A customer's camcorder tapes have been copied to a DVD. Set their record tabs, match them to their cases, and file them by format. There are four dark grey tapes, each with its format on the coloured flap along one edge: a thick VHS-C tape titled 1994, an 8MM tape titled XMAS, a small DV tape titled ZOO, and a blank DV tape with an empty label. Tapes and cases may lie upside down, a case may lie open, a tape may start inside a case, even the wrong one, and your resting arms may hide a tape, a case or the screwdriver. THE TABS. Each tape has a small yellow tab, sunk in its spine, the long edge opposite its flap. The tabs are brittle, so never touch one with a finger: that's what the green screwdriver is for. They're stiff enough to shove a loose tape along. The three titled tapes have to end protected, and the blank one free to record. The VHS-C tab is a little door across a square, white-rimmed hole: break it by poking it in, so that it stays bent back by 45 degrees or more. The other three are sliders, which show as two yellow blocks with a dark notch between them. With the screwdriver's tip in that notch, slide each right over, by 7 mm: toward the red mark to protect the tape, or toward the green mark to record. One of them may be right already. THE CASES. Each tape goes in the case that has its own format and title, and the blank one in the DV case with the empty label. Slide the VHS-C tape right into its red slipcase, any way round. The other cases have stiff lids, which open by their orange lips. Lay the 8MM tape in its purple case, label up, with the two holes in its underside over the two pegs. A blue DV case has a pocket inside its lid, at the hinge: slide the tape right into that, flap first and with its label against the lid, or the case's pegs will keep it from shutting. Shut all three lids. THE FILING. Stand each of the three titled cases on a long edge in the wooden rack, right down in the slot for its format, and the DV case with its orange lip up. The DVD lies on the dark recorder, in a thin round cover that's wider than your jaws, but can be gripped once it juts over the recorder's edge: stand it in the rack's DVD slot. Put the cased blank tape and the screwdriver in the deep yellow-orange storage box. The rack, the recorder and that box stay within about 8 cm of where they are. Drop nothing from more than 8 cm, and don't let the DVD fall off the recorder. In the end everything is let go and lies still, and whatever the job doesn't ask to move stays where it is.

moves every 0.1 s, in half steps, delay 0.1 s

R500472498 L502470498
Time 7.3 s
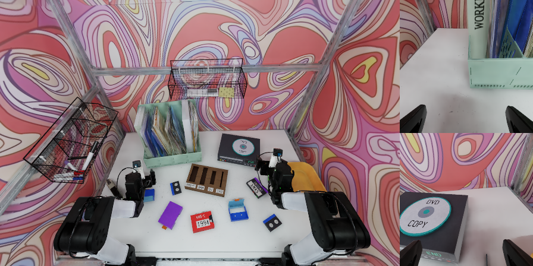C546 R581680379506523597600505492090 L422693370481539590598508517089

R500444496 L502440498
R495402488498500500500 L509396491498502498500
R489368485498498502500 L515366487498504496500
R474390478482496504500 L536384477479508494500
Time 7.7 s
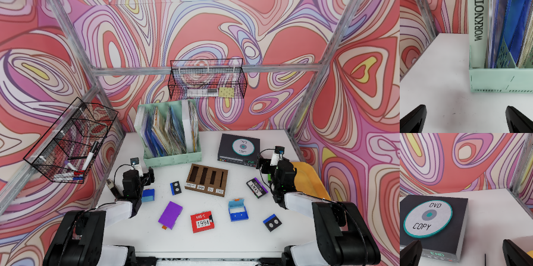C546 R581671378506523597600506493090 L422682369481537591598507517089

R459436471462494505500 L555424467459512490500
R444492459440492507500 L570466454437514487500
R441520445428492508500 L575488437427514488500
R445526420422494505500 L574490409421514489500
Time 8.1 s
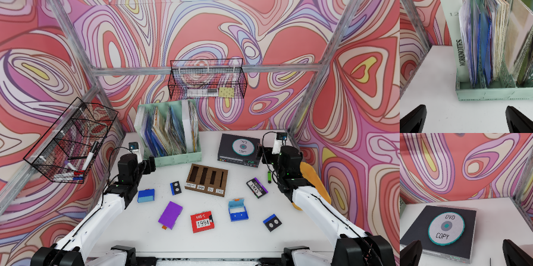C546 R574654376500532595600508497090 L432661368490546588599504509089

R449520404422496503500 L571488389419512491500
R457510379422498499500 L557486367417510495500
R466506360421500495500 L543484350416508499500
R482500345423502491500 L519488352426504502500
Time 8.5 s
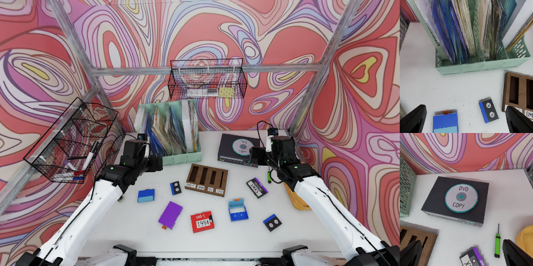C546 R563652365494562579600509500090 L445651357502571570600499498089

R496498334425502487500 L504492361434500506500
R511502348434504484500 L491508396452496506500
R518506366442504483500 L488514433466496507500
R522514406459504486500 L489514461480496504500
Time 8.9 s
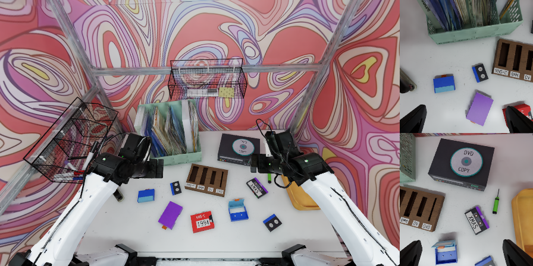C546 R560647343496583555600505500090 L448648341502587548600500496089

R519512440473504488500 L492506479488498503500
R513508467485504491500 L497498486
R508502481492504495500 L497496490
R505496490 L497494494
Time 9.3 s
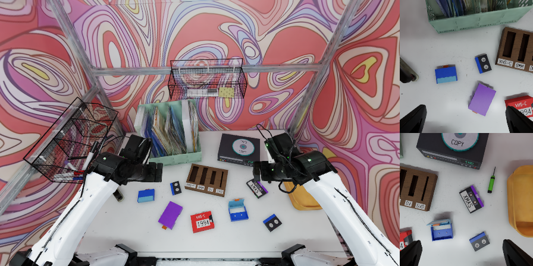C546 R561650337499589546600502499090 L447649338501590544600501497089

R503494494 L500496496
R504494496
R502496498
hold
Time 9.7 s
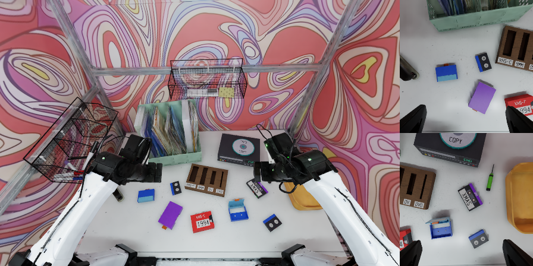C546 R562649336501590544600500497090 L447649338500590544600501497089

hold
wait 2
L493520517498496500500
L485542529496494500500
L476578544492492501500
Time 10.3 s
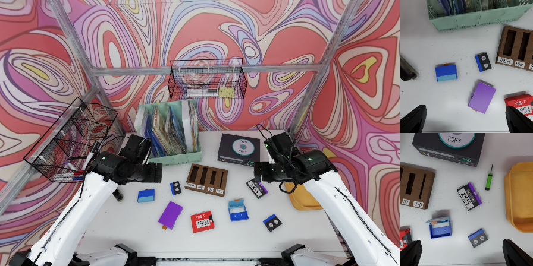C546 R562649336501590544600500497090 L447649338500590543600501498089

L466606553488492503500
L463620553488494501500
L459620554490496499500
L454620544492496497500
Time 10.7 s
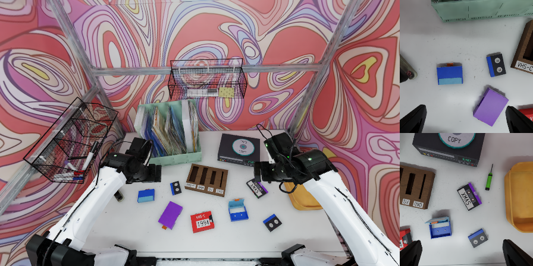C546 R562649336501590544600500497090 L441666344496594534600503506089

L451618536494496497500
L452618524494498497500
L451614514494498497500
L459596508498500496500
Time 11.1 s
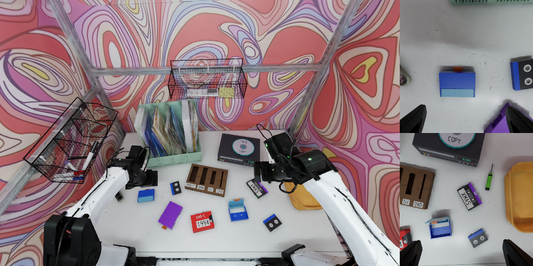C546 R562649336501590544600500497090 L432686347495596526599503512089

L466578503500500496500
L482546506
L493524507504504498500
L499512506502506498500
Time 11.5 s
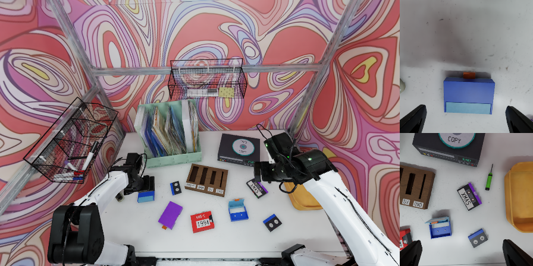C546 R562649336501590544600500497090 L427696347495597524599502514089

L498512498
L497512494
L497512492
L497512492
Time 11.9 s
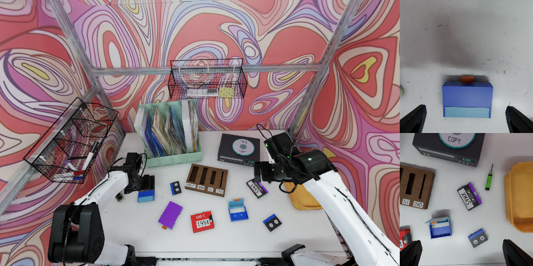C546 R562649336501590544600500497090 L427697348496597526599501513089

L499510492
L500506496
hold
hold
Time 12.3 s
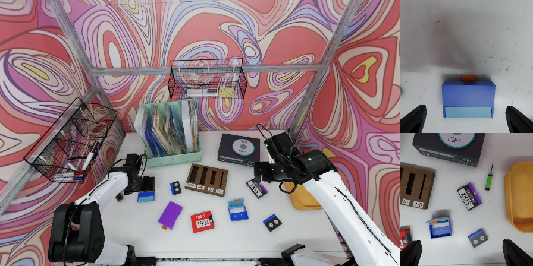C546 R562649336501590544600500497090 L427698347496597525599501512089

hold
L505520506
L509540511
L509536509
L507518509
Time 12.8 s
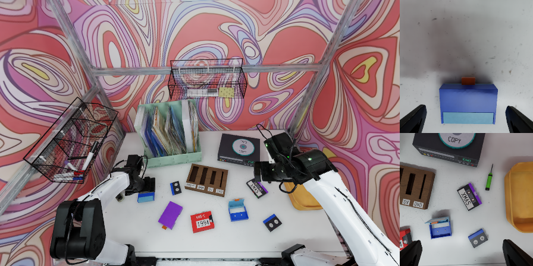C546 R562649336501590544600500497090 L427702347496597523599501511089

L505506514
L505512514
L503522510
L501528508
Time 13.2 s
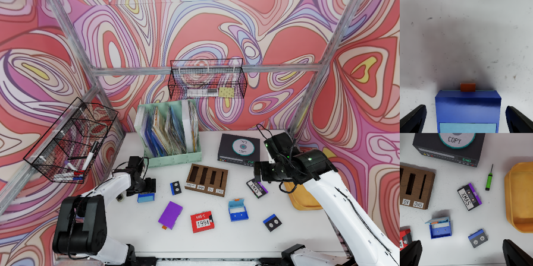C546 R562649336501590544600500497090 L427705349496597524599501511089

L501524508
L501520510
L503512510
L503504508
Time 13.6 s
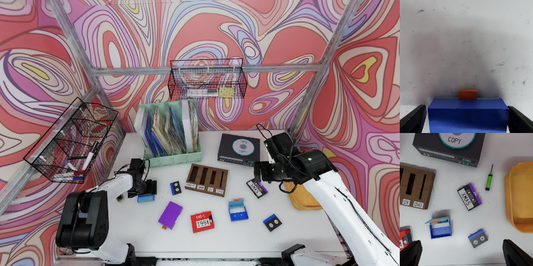C546 R562649336501590544600500497090 L427709349496597523599501511089

L503500506
L502498504
hold
hold
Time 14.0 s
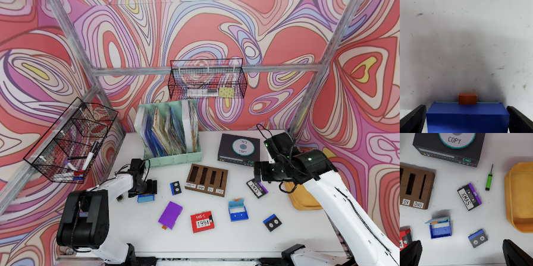C546 R562649336501590544600500497090 L427709350496597524599501511089

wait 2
L502500502500500500460
L502498502500498500460
L500498500500498500460
L500500500500498500460
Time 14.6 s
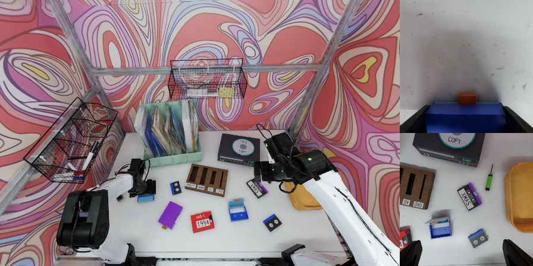C546 R562649336501590544600500497090 L427709350496597524599501512078

L500500502500500500460
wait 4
R477502516502502518500 L500482500
R453502534503504536500 L498466500
R417498559503504562500 L505442514509500507490
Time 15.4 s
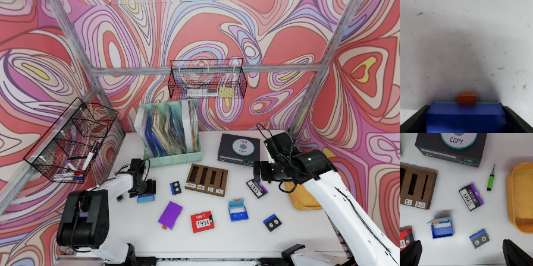C546 R560649337498589545600504498090 L427709349496597524599501512078

R392492576503504582500 L511422529521502516490
R381476585500502596500 L524398550542500526490
R373462585499498604500 L528386566559496535490
R376446577497490609500 L541374581575484526490
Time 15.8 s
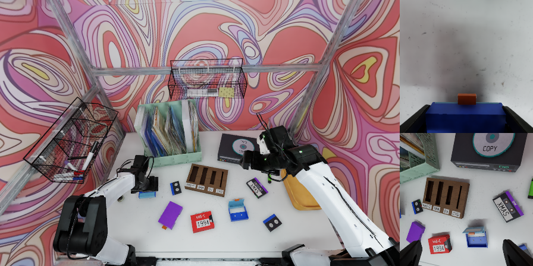C546 R544648349462581545589544495090 L432699353489593535599509508078

R382430571496482611500 L550366592585474513490
R398420553493472607500 L568372594589464484490
R411418540491464603500 L582378593587460460490
R435426520492462587500 L594382586583460437490
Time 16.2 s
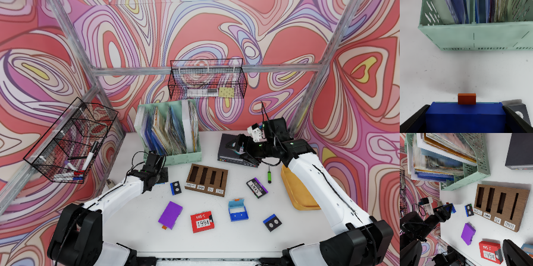C546 R528638360424552539556583499090 L446686365485575565598504519078

R454434506492462573500 L603382579577464421490
R474454496496470547500 L610384569570468410490
R487472493498480528500 L615384558566474402490
R495488492497488514500 L616380544559478396490
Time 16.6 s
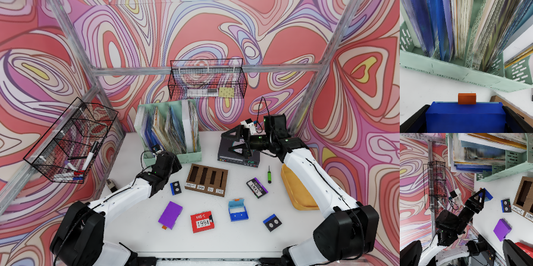C546 R522631361409531527533594502090 L461676373497558582591467526078

R502496496499494508500 L617372534557482391490
R504502500499498506500 L612366522550488387490
R506502501 L610362513546492386490
R506506501 L602356499542498384490
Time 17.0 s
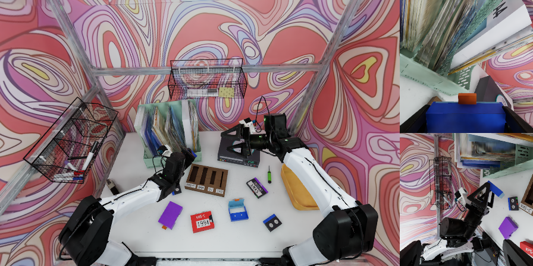C546 R522629361407526524528596503090 L483663375517534592558421519078

R504506500 L599352489538502380490
R502504498 L590354476534506381490
L584356469528510383490
L563372468523510396490
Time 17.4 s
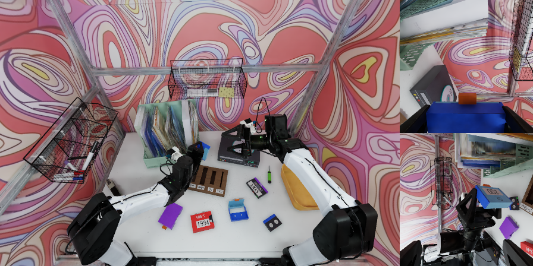C546 R522630361406526524527596502090 L498652372531514594518402508078

L546382472520510410490
L521408484517506436490
L505428494514502457490
L496442500512498473490
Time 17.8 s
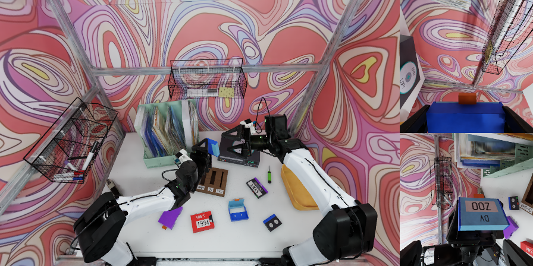C546 R522630361406526524527596502090 L507642368538497592483402504078

L496452500510498481490
L494456501509498485490
L496458500509498487490
L496464500509498489490
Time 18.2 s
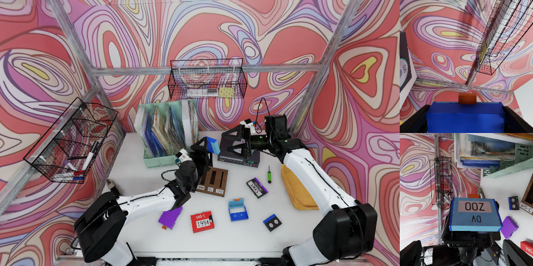C546 R522630361406526524527596502090 L506639368537492593476403502078

L496474500507498493490
L498488500
hold
hold
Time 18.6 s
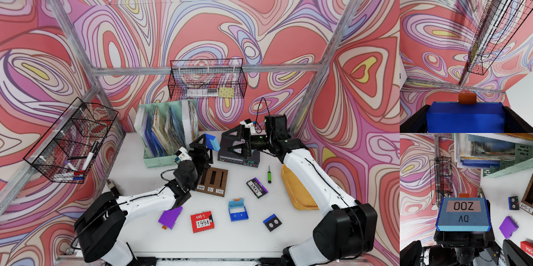C546 R522630361406526524527596502090 L506635368535488593472404498078

hold
hold
hold
hold
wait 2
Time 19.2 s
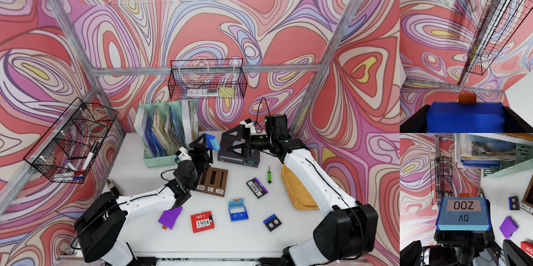C546 R522630361406526524527596502090 L506635368535488593472404498078

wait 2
R490504503498498498500
R482506506498496498500
R478506506498494498500
R481506510
R475506512498494498500
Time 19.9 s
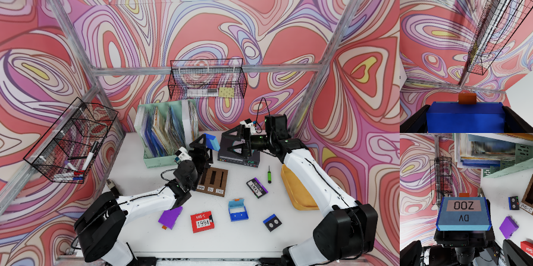C546 R522630361406526523527596502090 L506635368535488593472404498078

R473508512500494496500
R471506513500494496500
R473508512500494496500
R479506510
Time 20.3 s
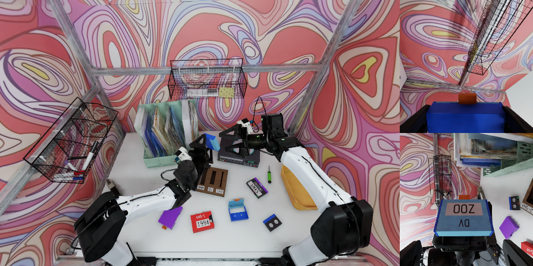C546 R519631362406527522528596502090 L506635368535488593473404498078

R485506509
R487506507
R487504507
R487504507
